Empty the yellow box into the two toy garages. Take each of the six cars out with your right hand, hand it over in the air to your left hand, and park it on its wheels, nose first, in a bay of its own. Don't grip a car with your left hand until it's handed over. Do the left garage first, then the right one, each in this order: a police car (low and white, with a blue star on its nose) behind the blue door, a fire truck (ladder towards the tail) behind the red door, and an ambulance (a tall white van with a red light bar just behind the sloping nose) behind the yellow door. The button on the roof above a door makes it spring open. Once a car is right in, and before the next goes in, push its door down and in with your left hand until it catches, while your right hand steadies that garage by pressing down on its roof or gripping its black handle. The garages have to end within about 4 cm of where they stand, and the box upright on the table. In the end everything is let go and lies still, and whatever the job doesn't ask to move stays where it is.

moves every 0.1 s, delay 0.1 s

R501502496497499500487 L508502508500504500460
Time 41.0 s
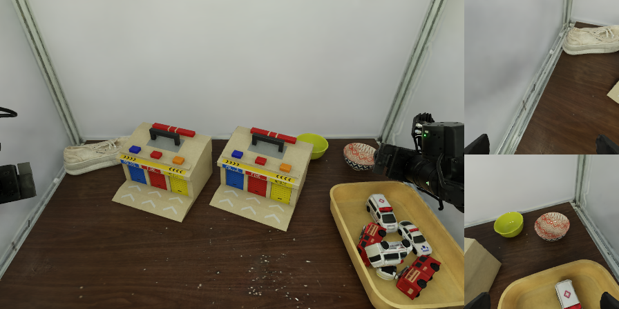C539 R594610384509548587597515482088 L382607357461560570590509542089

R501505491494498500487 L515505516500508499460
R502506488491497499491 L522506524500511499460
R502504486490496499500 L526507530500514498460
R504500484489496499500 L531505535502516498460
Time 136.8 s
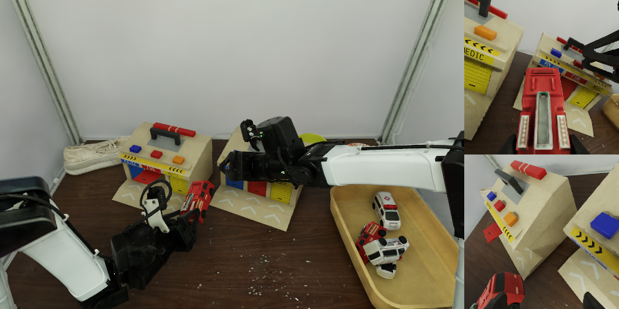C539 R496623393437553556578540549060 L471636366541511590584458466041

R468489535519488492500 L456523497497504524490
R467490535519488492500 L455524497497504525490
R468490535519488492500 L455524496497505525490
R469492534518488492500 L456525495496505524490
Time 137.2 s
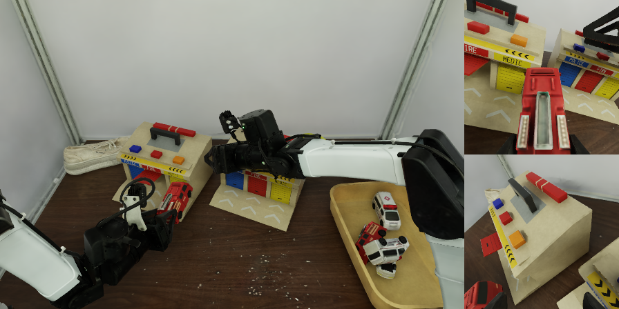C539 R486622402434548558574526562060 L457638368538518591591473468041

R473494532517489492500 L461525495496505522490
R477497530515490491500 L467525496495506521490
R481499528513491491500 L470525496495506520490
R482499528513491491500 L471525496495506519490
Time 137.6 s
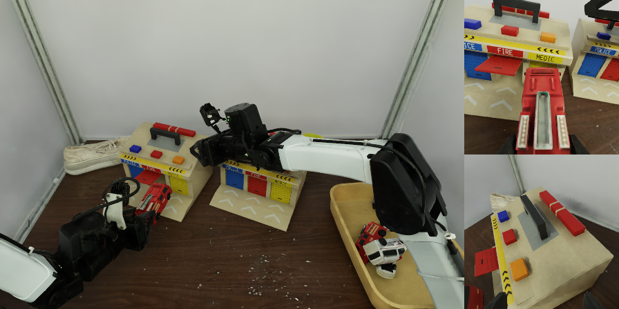C539 R477620409432543558569513571060 L446640369535524591594485468041

R489500520509493493500 L473525504495506516490
R496502513506495494500 L478526511495506513490
R502504507502497496500 L483525514496506511490
R502500506502498498500 L493520515497507507490
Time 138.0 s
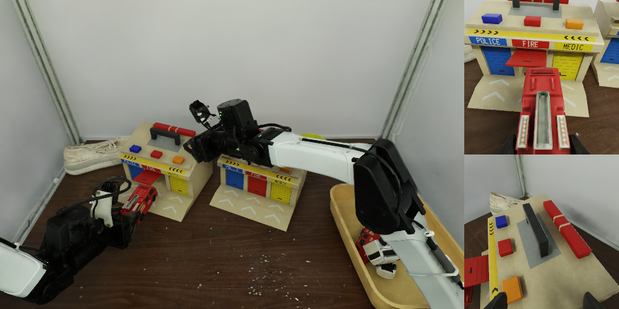C539 R473620413430542558565504576060 L435646372531532590595495469041

R502499507 L501505517501507504490
R502498508 L505496519504506501490
R502499507 L504494517505505500490
R502500505 L503497514503504500490
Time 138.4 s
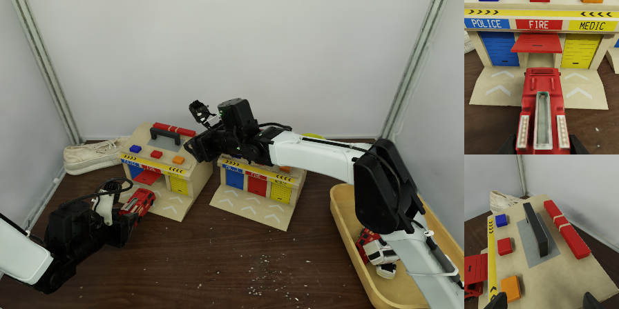C539 R473620414430542558564502576060 L433650376532537587594498467041

R501502501 L501499512503503501490
R499502499 L502498512503503501490
R498501498 L502499512503503501490
R498501499 L501500511502503501490
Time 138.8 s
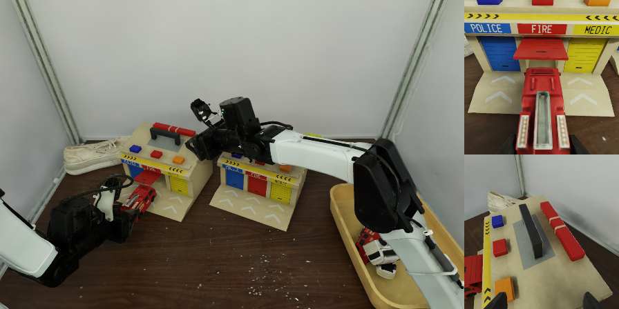C539 R474620415430542558564502577060 L433650379533536587594498466041

L501498509502502501490
L502497506502502501490
R499498499 L503498503502502501490
R499498498 L503499502502502501490
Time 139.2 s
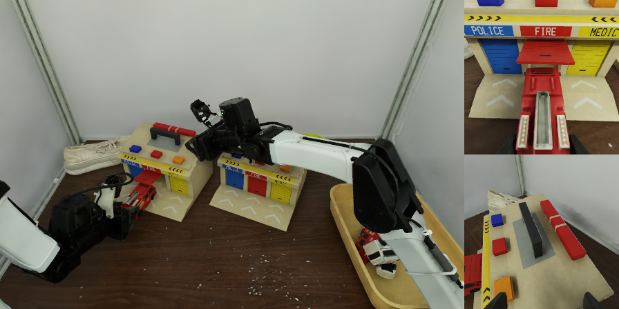C539 R474621415430542558564502577060 L432650381533536587594498466041

R499499499 L503499502
R499499499 L502499502
L502500502
L502499502
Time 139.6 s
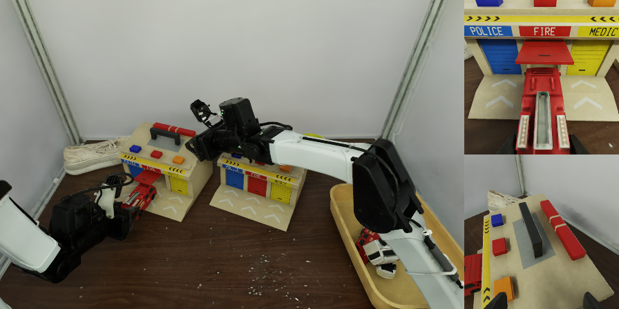C539 R474621415430542558564502577060 L432651381533536587594499465041

L501498502
L500498501
hold
hold
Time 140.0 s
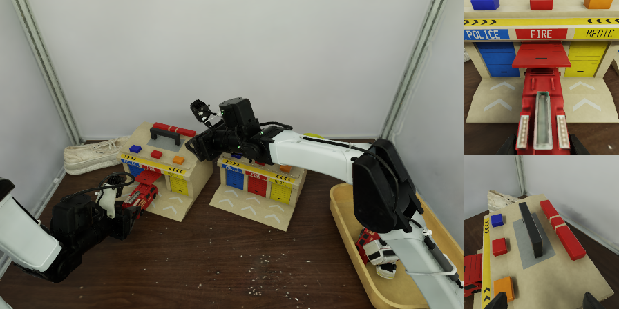C539 R474621415430542558564502577060 L433650382534534587593500464041

hold
hold
R498505500500501500460 L503505510498500500490
R496511500500502500460 L507510519497500500490
R495517502500502500460 L513510532497500500490
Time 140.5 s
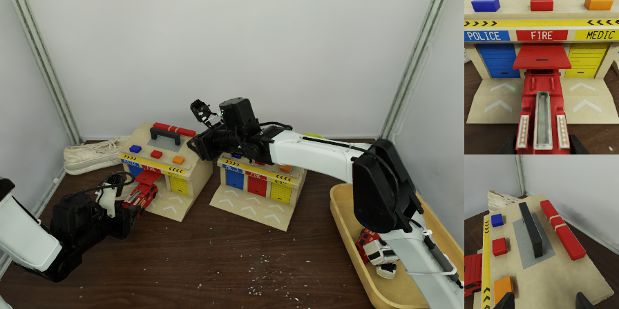C539 R474621415430542558564502577021 L434650385534534588593500464041

R495522503500502500479 L515511535497500500490
R494524503499501500485 L515509533497500500490
R496520502 L510509521496500500490
R496518501 L508511515495500501490
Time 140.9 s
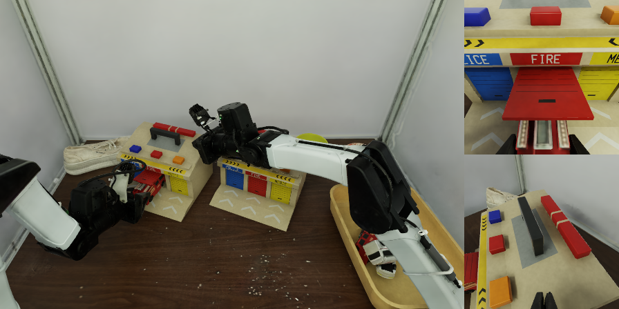C539 R473625416430543557564502577000 L437651396534533588593500464041

R497515501 L507512511495500501490
R496515500 L508512512495500501490
R497518500 L508512511495500501490
R498520499 L507511507495500501490
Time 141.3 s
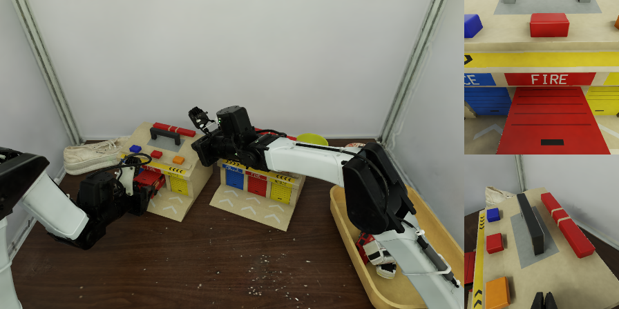C539 R472626416430542558564502577000 L438651401534533588593500464041

R499522498 L506511504495500501490
R501523497 L506510504496500500490
R501525496 L507509504497500500490
R502525496 L507508505
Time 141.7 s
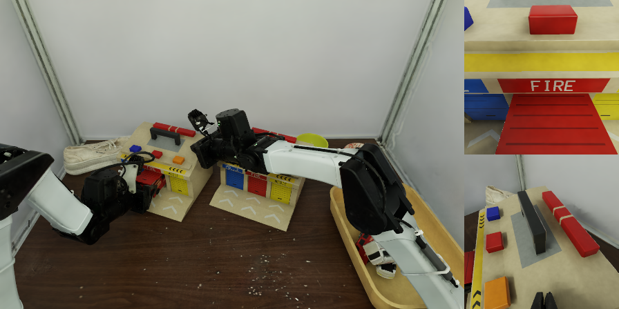C539 R471629416429541558564502577000 L439653404534535587593500464041

R502522496 L507506505
R502517497 L506504503
R502517497499502498500 L506503502
R503517497498502497500 L506501500
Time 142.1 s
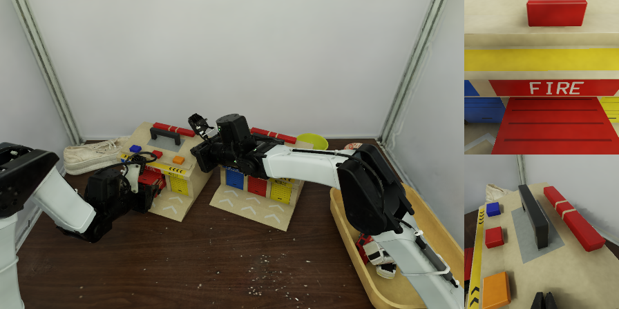C539 R471630416429540558564502577000 L440654405534536587593500464041

R503517497498502497500 L506501500
R504517498497502497500 L505501500
R504517498497502497500 L505501500
R504517498497502497500 L505501500
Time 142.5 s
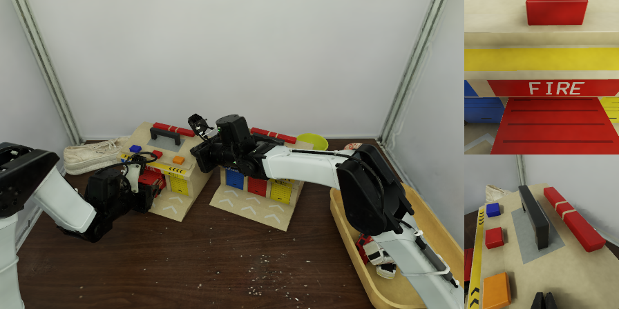C539 R471630416429539559564502577000 L440655405534537587593500464041

R504517498497502497500 L504500500
R504517498496501496500 L503499500
R505516497496501496500 L503499500
R505516497496500496500 L502499500
